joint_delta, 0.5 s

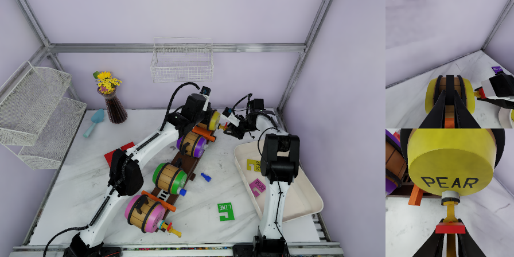R joints -4 127 102 -41 -41 -59, 514 -229 94, 34 64 -69, 89 -45 2, 19. L joints -41 145 143 -26 -12 -6, 544 -125 208, 78 -41 -47, -47 -88 0, 14. Camera -126 -55 884, 64 -1 -77, -2 -100 0

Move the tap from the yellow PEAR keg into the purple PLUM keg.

R492491492489506488481 L499503508495499499486
